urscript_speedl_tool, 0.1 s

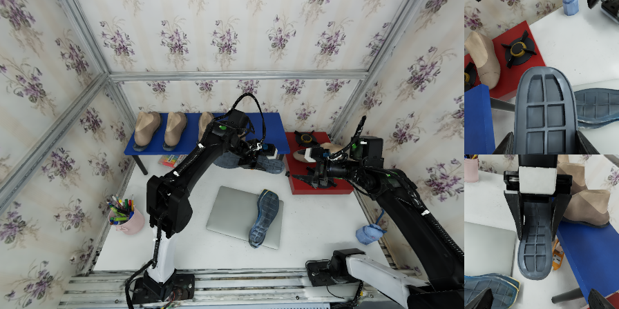R 225 490 372, -80 40 44, 30 -38 88, 82. L 123 541 418, 78 62 -5, -30 31 -90, 52. Camera 789, 1 76 65, 100 -1 0

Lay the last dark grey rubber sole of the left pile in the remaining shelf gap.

speedl(in_tool([0.000, 0.000, 0.000, -0.03, -0.03, -0.03]), a=5) # right
rq_move(38) # right
speedl(in_tool([-0.008, 0.003, 0.002, 0.00, -0.01, -0.06]), a=5) # left
rq_move(226) # left
